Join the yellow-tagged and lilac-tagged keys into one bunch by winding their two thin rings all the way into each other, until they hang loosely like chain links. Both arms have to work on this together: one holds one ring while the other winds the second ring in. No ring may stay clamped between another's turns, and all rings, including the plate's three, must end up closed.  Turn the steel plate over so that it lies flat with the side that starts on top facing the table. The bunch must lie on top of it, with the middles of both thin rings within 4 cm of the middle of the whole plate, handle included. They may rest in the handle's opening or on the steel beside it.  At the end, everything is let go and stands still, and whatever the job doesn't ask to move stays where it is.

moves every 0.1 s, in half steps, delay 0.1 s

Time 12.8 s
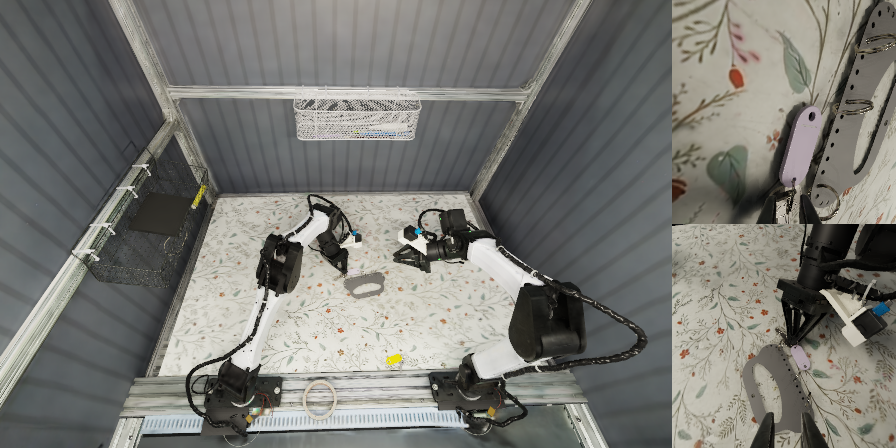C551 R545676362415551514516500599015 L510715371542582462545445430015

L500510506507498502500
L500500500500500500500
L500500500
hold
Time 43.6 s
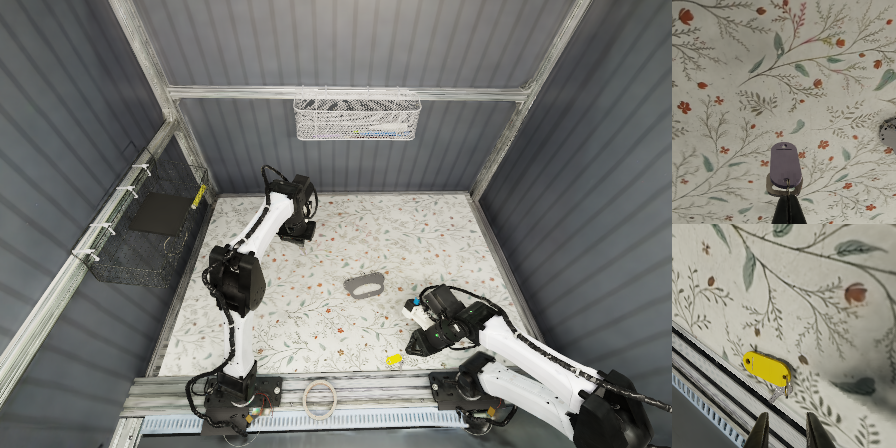C551 R553707304451586490580549533021 L474682378507600506597494478002

R496502491495498503500
R497500495
hold
hold
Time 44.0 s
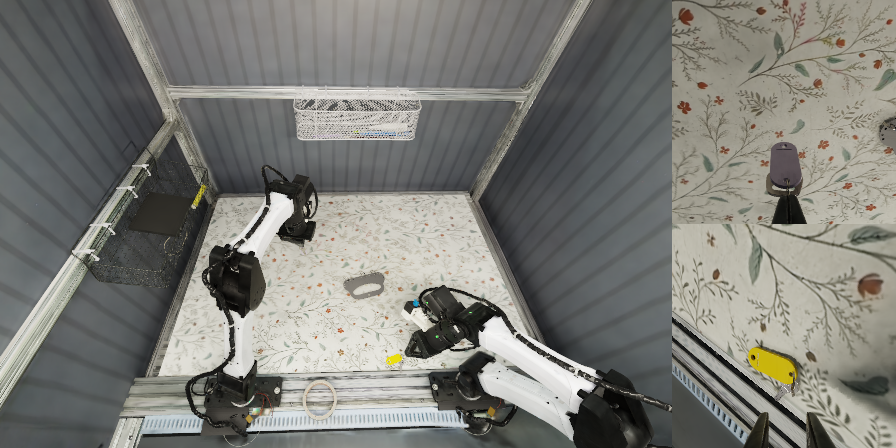C551 R552707302449585488579552533021 L474682377507600506597494478002

hold
hold
R500508502502500500496
R499516502
R496522501501500498495
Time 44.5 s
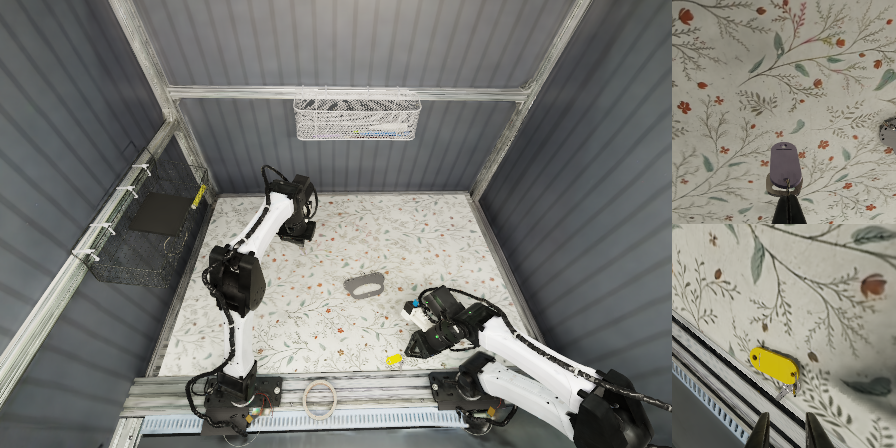C551 R552708302448585488578553533019 L474682377507600506597494478002

R495522503
R495518505
R496516509
R496516507504504499500
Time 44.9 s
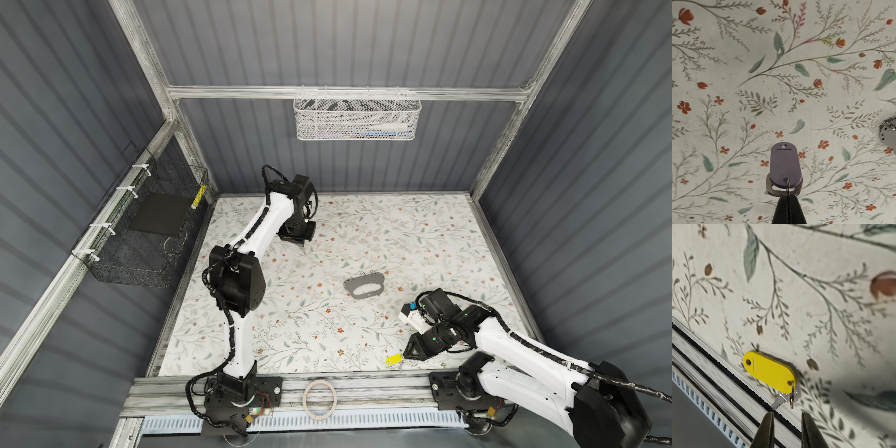C551 R551711301449585486578553534016 L474682377507600506597494478002

R496516507503504497500
R496516507503504497500
R498510509503504497500
R502508510503506497500
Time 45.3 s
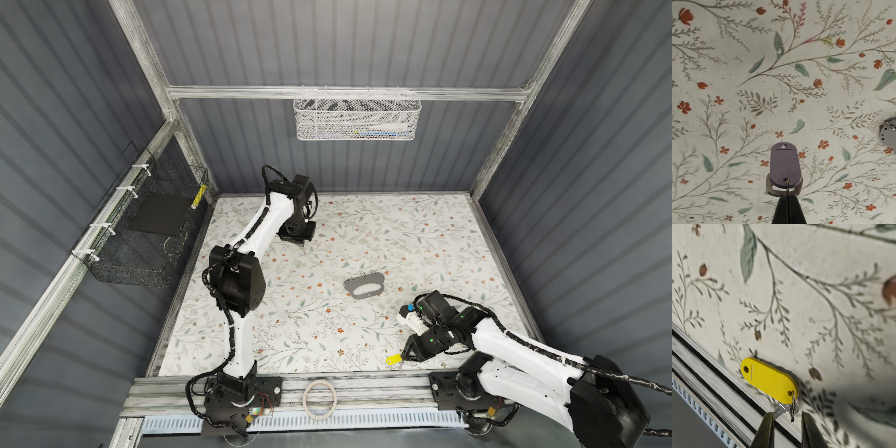C551 R550713301448584485578553534016 L474682377507600506597494478002

R504506509503504497500
R506506507503504495500
R506504507503504495500
R506506507503504495493
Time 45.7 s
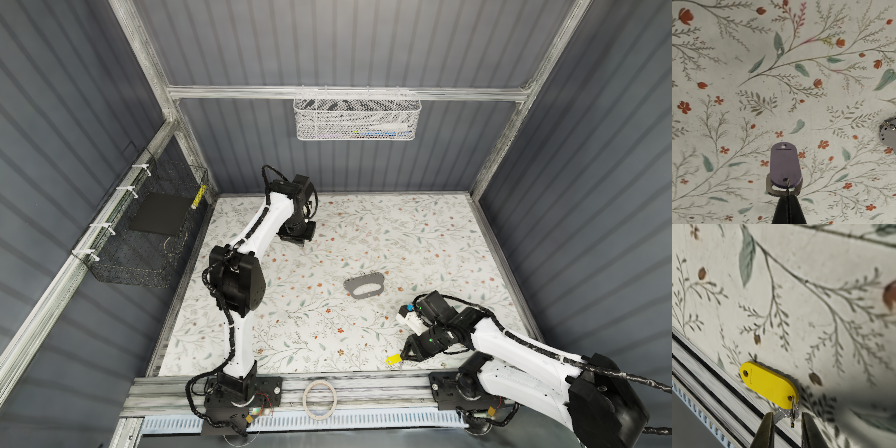C551 R550713301448584486578553533016 L474682377507600506597494478002

R505504505503502495493
R505504503
hold
hold
